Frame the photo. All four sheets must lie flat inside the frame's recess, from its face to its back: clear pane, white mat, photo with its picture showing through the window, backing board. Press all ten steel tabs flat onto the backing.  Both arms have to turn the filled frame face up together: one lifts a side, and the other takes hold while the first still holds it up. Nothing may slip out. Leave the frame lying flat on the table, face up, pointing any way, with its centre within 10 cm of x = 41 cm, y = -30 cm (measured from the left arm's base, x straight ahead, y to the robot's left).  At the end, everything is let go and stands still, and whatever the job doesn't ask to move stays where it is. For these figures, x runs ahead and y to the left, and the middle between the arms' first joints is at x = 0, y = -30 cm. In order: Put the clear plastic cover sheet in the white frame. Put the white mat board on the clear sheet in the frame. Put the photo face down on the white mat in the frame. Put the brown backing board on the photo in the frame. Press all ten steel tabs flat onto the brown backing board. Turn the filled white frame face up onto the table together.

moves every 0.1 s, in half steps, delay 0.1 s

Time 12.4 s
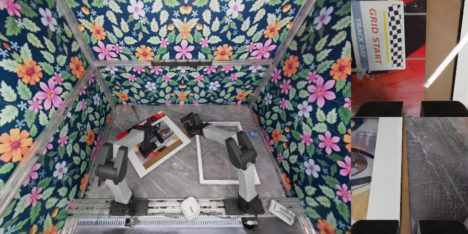C552 R521718385460577550579500562000 L450721342512599497559490420000

L507480477486498489500
L510486471477498481500
L515498458467498473500
L519510447458498465500
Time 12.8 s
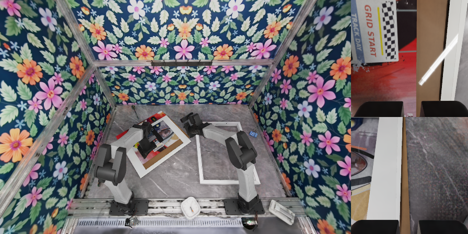C552 R521718385460577550579500562000 L450717339516598491559483421000

L524524444456500464500
L526530446460500465500
L524528462468504479500
L519526469469506492500
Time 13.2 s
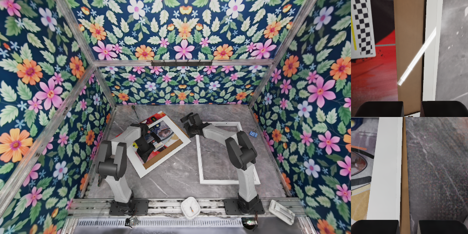C552 R521718385460577550579500562000 L452718333529592474555462426000

L513522478476504497500
L511514488484502499500
L511508488488502498500
L509508488490502498500
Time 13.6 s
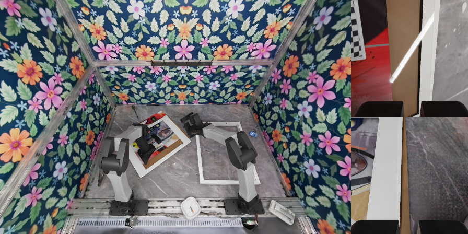C552 R521718385460577550579500562000 L452720331530589467554455429000

L510510484488502498500
L510510484488502498500
L507508487490500498500
L506504493
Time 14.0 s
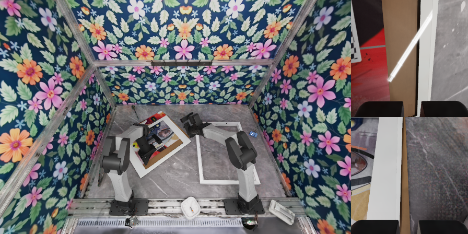C552 R521718385460577550579500562000 L453721330530588464553453430000

L503500496
hold
hold
hold
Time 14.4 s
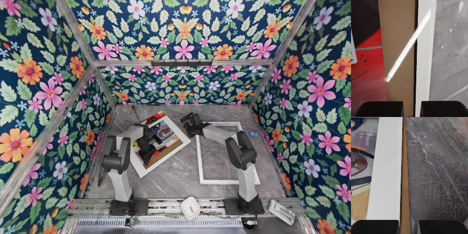C552 R521718385460577550579500562000 L454721330531587463553452431000

hold
L507500504525496509500
L517502508547494518500
L521500498557492530500
L514496491553490540500
L497510483532488535500
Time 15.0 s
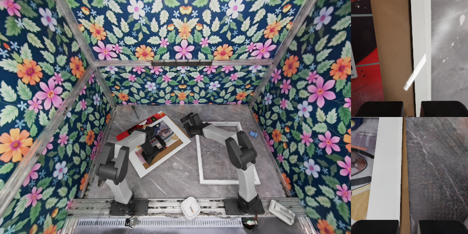C552 R521718385460577550579500562000 L459722332525596485553473420000

L480522477514486530500
L470520488504486519500
L469512500503488515500
L458508514507492518500
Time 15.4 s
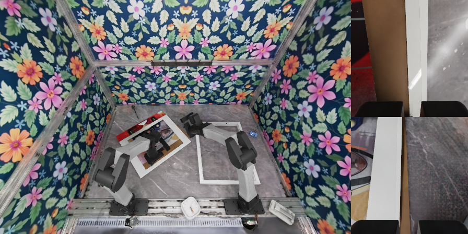C552 R521718385460577550579500562000 L461724330516599493557485419000

L447506528512496523500
L441506537510496520500
L440506543508496518500
L442506545507498514500
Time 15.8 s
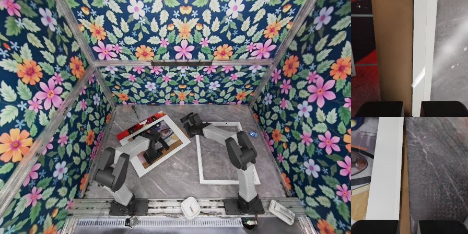C552 R521718385460577550579500562000 L458724332512599495559489420000

L444506544508500512500
L446508544506500511500
L448508542504502511500
L453508539504502511500
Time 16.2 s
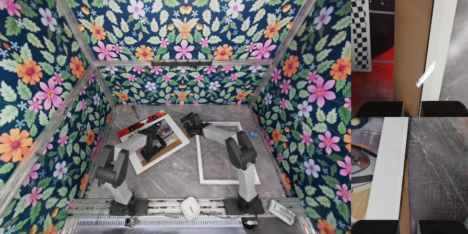C552 R521718385460577550579500562000 L453724337511599496560490421000

L454510533504502509500
L461512519502502509500
L466514505502502511500
L484506501501500504500
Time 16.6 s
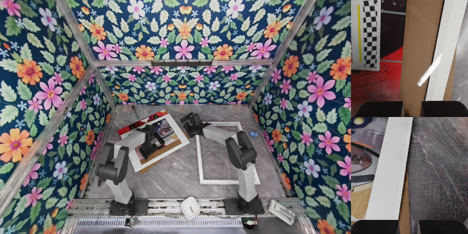C552 R521718385460577550579500562000 L451724340511599496560490420000

L496496497500498498500
L496484499
L494472501
L496466501
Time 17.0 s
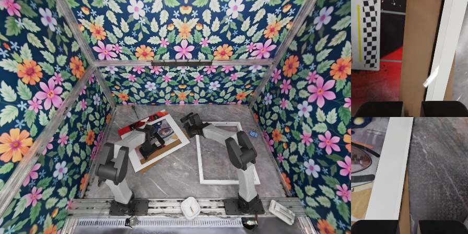C552 R521718385460577550579500562000 L451723340511599495560490421000

L498462508509498498500
L500466498497498487500
L504470489484498478500
L511484478476498468500
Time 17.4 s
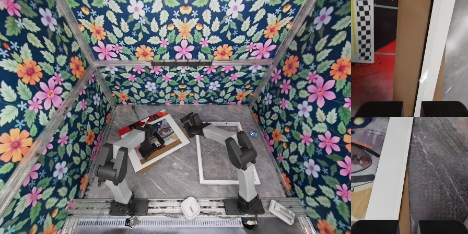C552 R521718385460577550579500562000 L451719338513599490560484421000

L515500466468498465500
L517514459467500464500
L518516465472500468500
L514514482479504481500
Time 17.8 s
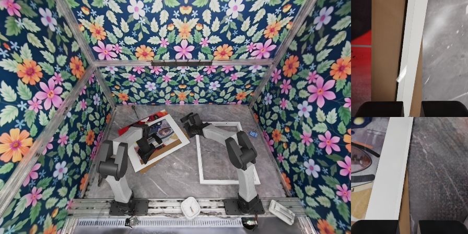C552 R521718385460577550579500562000 L453719331527592472557461427000

L508514489483506494500
L504510501492506500500
L499504506
L499498506
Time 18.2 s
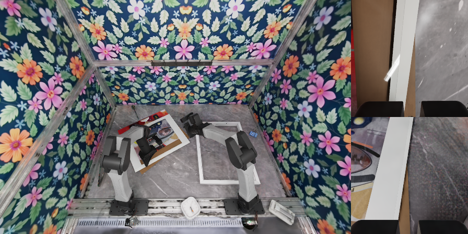C552 R521718385460577550579500562000 L454722329531587462554451431000

L497498504
hold
hold
hold
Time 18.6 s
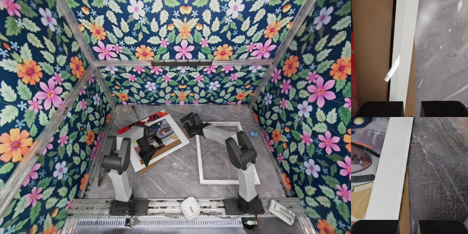C552 R521718385460577550579500562000 L454721329531587462553451431000

R496502497500498500500 L477504475500496500500
R493504496500496500500 L454510446500490500500
R493510496 L458514446500490500500
R495514497 L471512472504492501500
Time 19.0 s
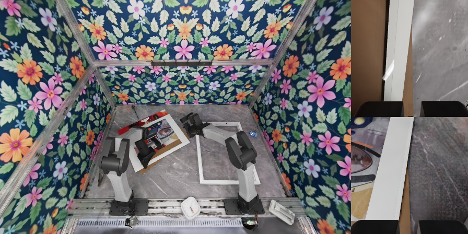C552 R521718384460577550578500562000 L451723324531586461554450433000

R502534490496496497500 L484520490505500503500
R510556482491498494500 L484528490503502505500
R514562480488498491500 L488522489502504502500
R521568480486498491500 L496514491504504499500
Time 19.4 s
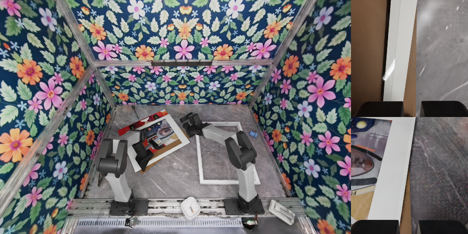C552 R520718385459576551578500562000 L450725323532587463555451432000

R520558492488498491500 L526510475498496489500
R518544502491496494500 L553504460492486482500
R516538511493492494500 L571504451491478484500
R514540519493488496500 L585504444490470488500
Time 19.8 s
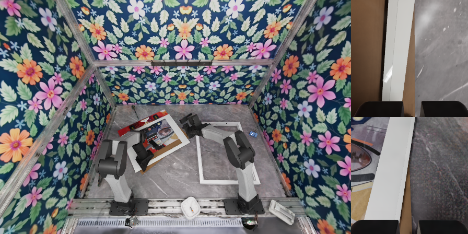C552 R520721385460577549577500563000 L452725322534587465555451432000

R516540524493486496500 L585506444489466492500
R516540524491486496500 L581506445489464496500
R513542517491486496500 L568506449486466499500
R510542512493486496500 L557506453485468501500
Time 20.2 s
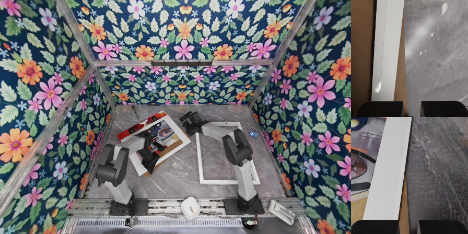C552 R520721390456577546573501568000 L463725318539587471561452437000

R513546499491490494500 L533506460485474503500
R500500500500500500500 L500500500500500500500
R500500500500500500500 L500500500
L499502504
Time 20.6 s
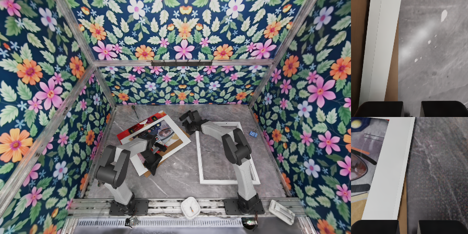C552 R519721391454577545571501571000 L466725317538588472565453440000

R505502503 L501502504
R505502503 L499502504
R505502503 L499502504
R505494503 L499494504
R504486501 L500484502
